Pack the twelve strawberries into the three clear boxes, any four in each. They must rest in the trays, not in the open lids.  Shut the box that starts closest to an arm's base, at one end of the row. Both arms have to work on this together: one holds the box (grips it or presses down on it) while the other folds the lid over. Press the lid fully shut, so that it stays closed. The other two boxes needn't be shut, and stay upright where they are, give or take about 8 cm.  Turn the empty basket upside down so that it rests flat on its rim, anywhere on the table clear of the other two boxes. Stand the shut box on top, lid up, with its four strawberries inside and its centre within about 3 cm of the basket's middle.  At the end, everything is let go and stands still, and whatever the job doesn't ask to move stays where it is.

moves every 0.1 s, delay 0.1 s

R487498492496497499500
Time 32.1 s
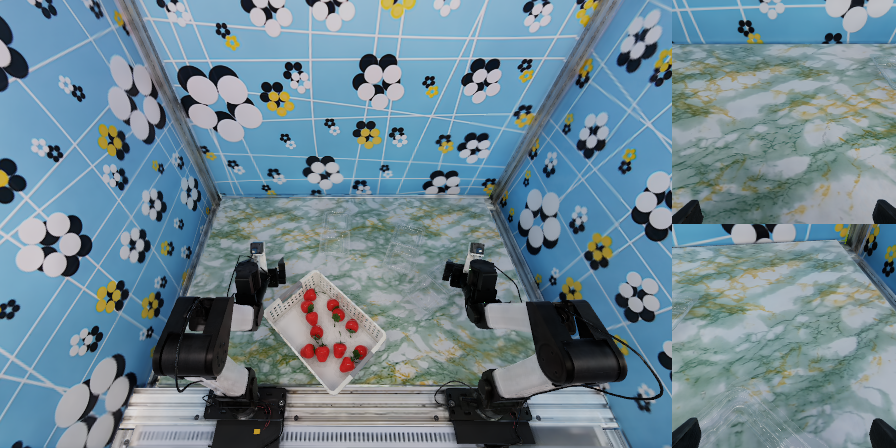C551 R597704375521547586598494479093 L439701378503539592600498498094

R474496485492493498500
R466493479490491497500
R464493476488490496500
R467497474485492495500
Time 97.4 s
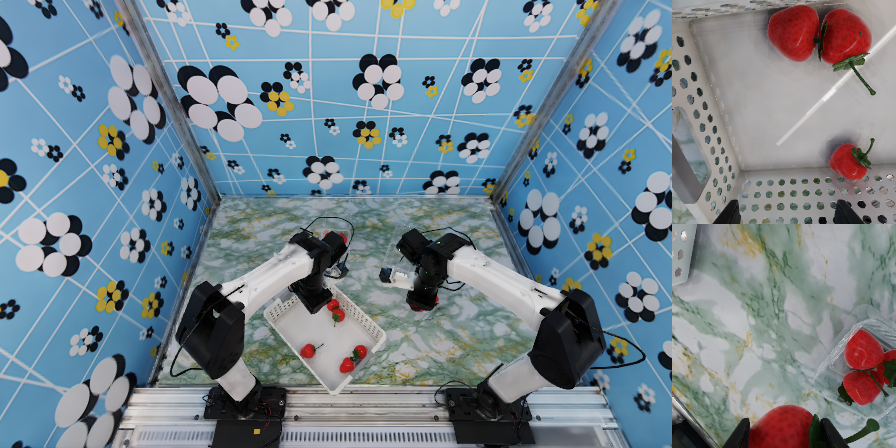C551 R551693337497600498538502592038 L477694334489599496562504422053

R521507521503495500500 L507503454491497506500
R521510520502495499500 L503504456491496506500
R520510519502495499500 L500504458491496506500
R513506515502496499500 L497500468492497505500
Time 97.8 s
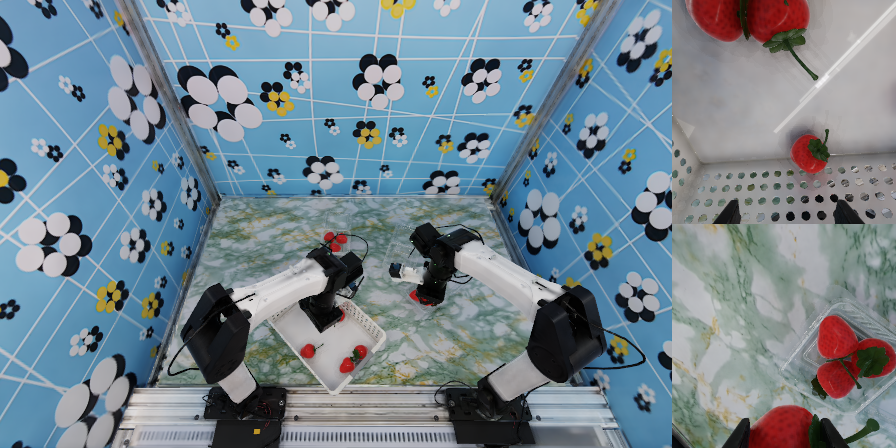C551 R558696343498600499536502593038 L482697323484598491562503421053

R511504514502496499500 L495497479494497503500
R511503513502497499500 L493495486495497502500
R512503513502498499500 L492495488496498502500
R511501512503498500500 L493494489496499502500
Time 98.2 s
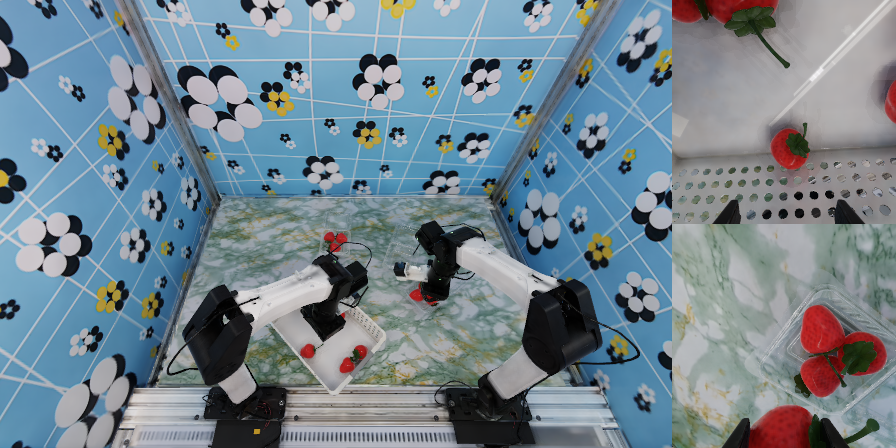C551 R562699346500600497534503594038 L483698319483598488563502422053

R509500511503498500500 L493494490496499502500
R508500510503498500500 L493493490496499502500
R508501509 L494494492497500502500
R507501508 L496494494
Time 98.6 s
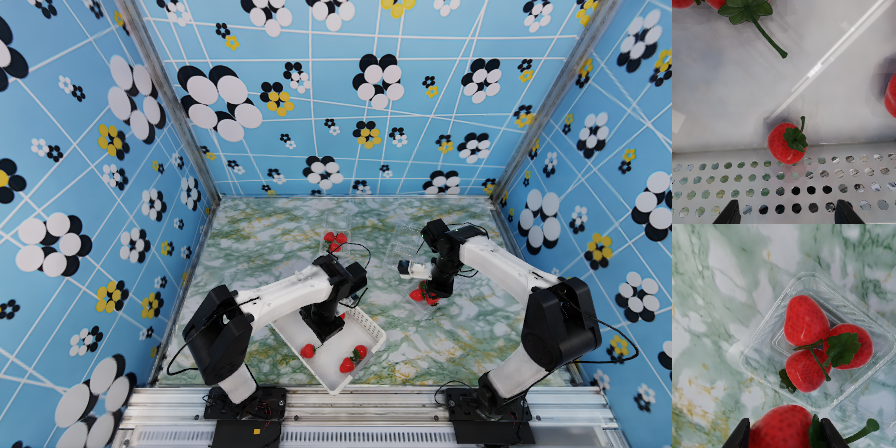C551 R565700348500600498533502594038 L482698318482597486564501423053

R507501508 L498495497
R505500506 L500497499
R503500504 L501498501
R501499503 L501499502
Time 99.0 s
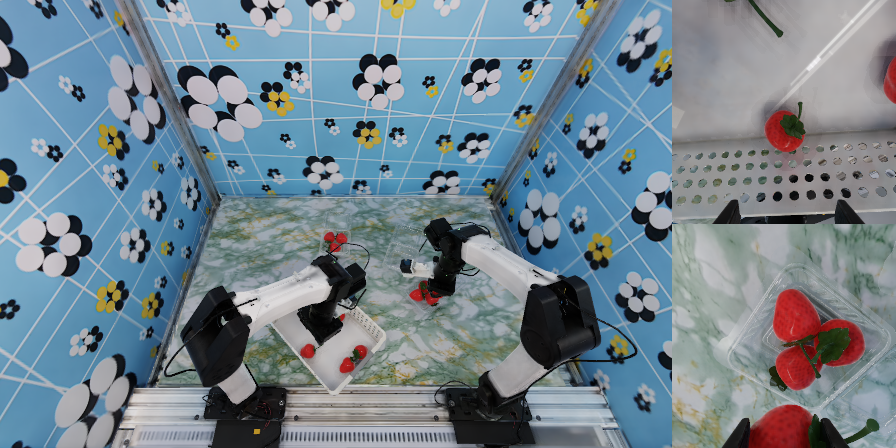C551 R567701349500600499532501595038 L481697316480597484564501423053

R501499503 L502499502
R501498502 L502499502
R501498502 L502499502
R501499502 L502499502
R501499502
hold
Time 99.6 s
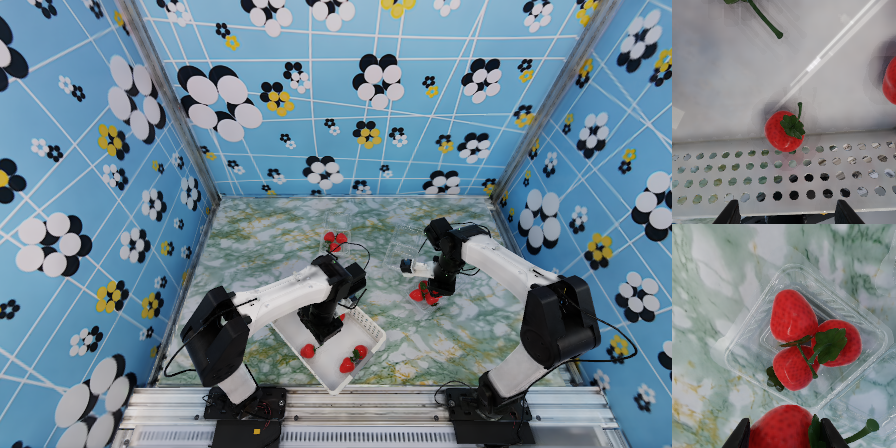C551 R567701350500600499532501595038 L481696316480597485564501423053

hold
hold
hold
R497507498500496499500 L495515497502499498511
R494514496500493499500 L491529495503499496511
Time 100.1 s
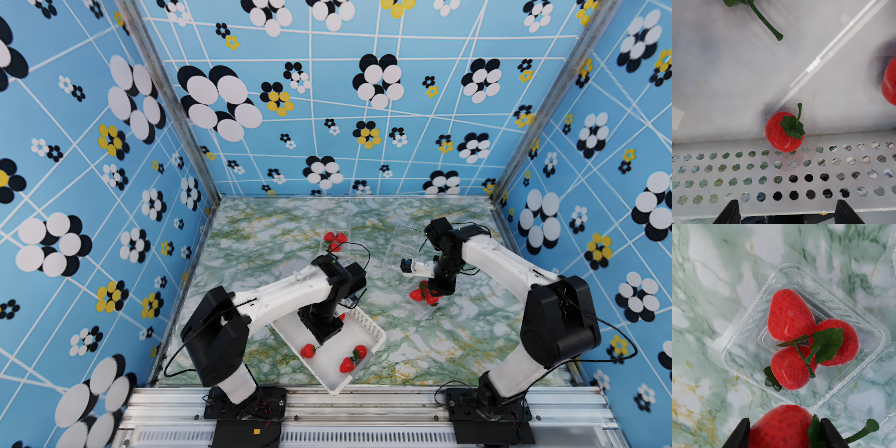C551 R567701350500600500532500595038 L481696316481597485564501423055

R493519495500490499500 L488538492504499495506
R490523496500488500500 L491543496504499495500
R488525498501487501500 L497545500505499495500
R489519500501490501500 L501534503504499495500
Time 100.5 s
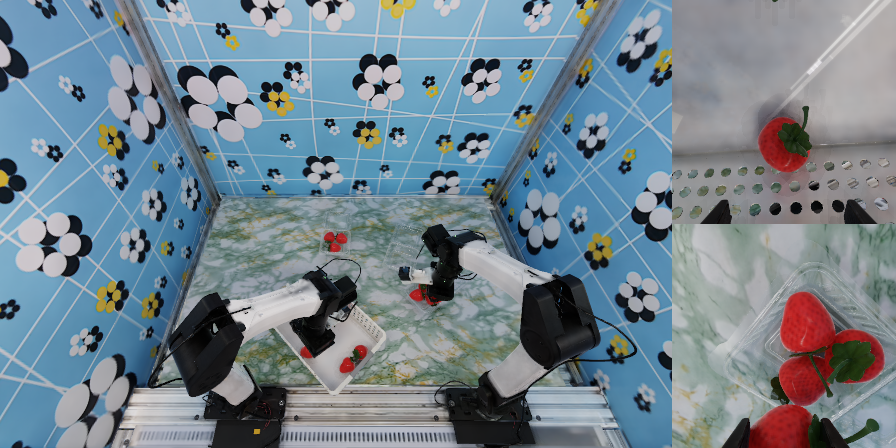C551 R567706348501600499524501597038 L476707312482597486564500423063

R491516501501492501500 L502529504503499496500
R492513503501494501500 L503526505503499497500
R493514501501495500500 L500525502
R494514500500497500500 L497523500
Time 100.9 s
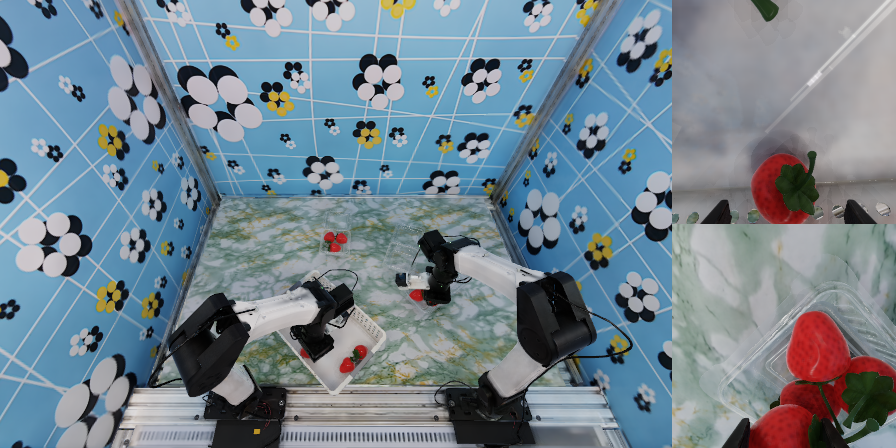C551 R566711348501600500518500598038 L476714312486598489564500423063

R495510499500498500514 L497517500500499500495
R498509498499499500511 L497512500500499501495
R499508497498499500506 L497510500499499501494
R498504500 L496509499499499502494
